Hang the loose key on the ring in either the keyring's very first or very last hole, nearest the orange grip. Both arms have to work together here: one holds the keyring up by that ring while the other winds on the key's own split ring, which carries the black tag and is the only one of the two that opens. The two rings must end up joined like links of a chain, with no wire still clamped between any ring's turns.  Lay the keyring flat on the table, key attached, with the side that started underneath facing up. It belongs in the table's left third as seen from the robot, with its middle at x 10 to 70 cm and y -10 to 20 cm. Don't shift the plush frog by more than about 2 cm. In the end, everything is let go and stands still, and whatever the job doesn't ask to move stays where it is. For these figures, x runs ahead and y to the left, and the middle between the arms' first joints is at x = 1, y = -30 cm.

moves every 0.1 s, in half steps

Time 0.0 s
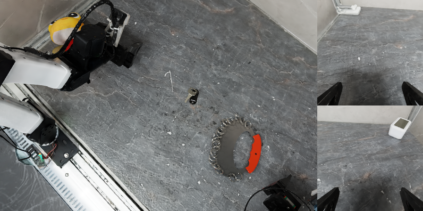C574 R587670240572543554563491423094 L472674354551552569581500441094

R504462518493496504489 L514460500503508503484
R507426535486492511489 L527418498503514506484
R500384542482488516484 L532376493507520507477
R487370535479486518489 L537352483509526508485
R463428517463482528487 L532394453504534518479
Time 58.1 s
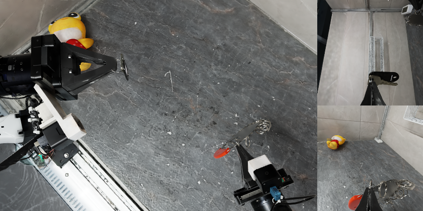C574 R534628265467526591592486537001 L478587289600498509502600500002

R456450519496518510499 L500502460499502507499
R456448516499520507499 L505504460500498506499
R459452516499520504499 L507506465500498506499
R459446510500520503499 L508508466501494507499
R460444509501522501499 L510508470501490507499
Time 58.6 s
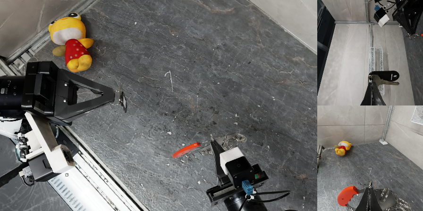C574 R520621266467528590593492537001 L478586277600498500502600499002

R465448504504522501499 L510510467503490506499
R463444497504522501499 L507510467503490506499
R462440493506522503499 L500506469503488503499
R467440493507520501499 L498502470501488501499
R469434486510522504499 L493500468503488500499
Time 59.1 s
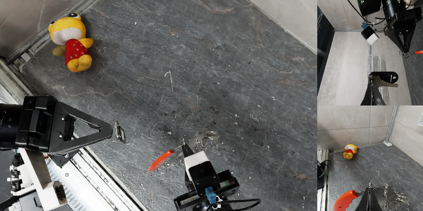C574 R507615263467529590593494536001 L477587266600501494499600499002

R472430480510524504499 L490500468503488500499
R474434480511522506499 L489500469503490500499
R477428475513522507499 L487502468503490500499
R486430472513524507499 L486504469501490501499
R484430470511522508499 L486504466501492501499
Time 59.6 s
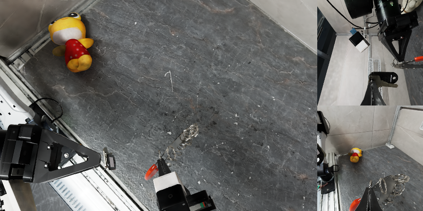C574 R496607257469527591594496534001 L474586256600500492500600499002

R500440483513522507499 L493506482503490500499
R510448487513522507499 L510504499503488500499
R513454487511522508499 L523504506503490500499
R507450484511520508499 L528508500504494501499
R508444486514518508499 L528510491
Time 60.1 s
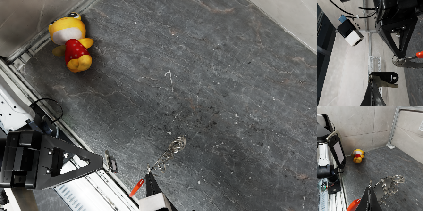C574 R491602251470526592595498531001 L475586255600500498500600498002

R514444491514518508499 L523510483504504501499
R514450494514516508499 L517508483504506501499
R511454494513516507499 L515506484503506503499
R507454493513514507499 L517508486
R508452491513514507499 L518506487
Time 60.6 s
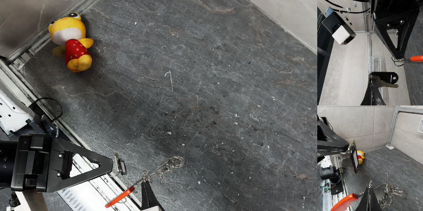C574 R490600248471525592595499530001 L478586254600500498500600500002

R514452497514514508500 L514506489
R518456501513516507499 L508504489
R517460506513514507499 L504502490
R514462506513514507499 L503502491
R511464506513512507499 L504502493
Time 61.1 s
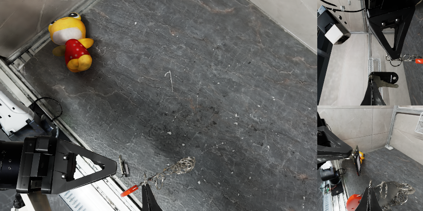C574 R490599247473525593596499528001 L479587253600501496499600500002

R511464506513512504500 L504502493
R511464506513510504500 L503502494
R511468506511508506500
R507478504509506506499
R503488503506502503499
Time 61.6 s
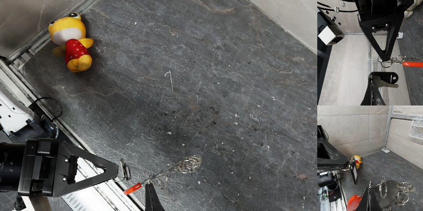C574 R492595248477520595597500524001 L480587252600501495499600500002

R501494501
hold
hold
R497504500
R497506500
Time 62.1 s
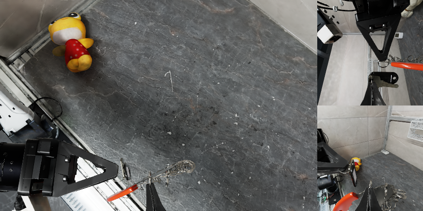C574 R492594248478518596597501523001 L480587252600501495499600500002

R497506500
R497506500
R497506500
R497506500
R497506500
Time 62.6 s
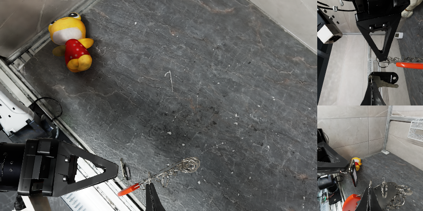C574 R492594248477518596597501523001 L480587252600501495499600500002

R497506500
R500506500
R501506501
R501506501
R500504500
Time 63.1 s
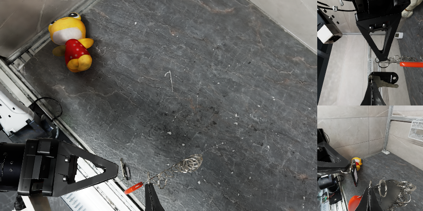C574 R492594248477518596597501524001 L480587252600501495499600500002

R500504500
R500504500
R500504500
R500504500
R501504501
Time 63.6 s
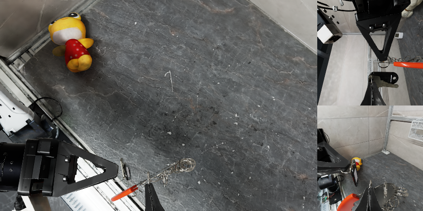C574 R492594248477518596597501524001 L480587252600501495499600500002

R501504501
R500504500
R500504500
R500504500
R500504500
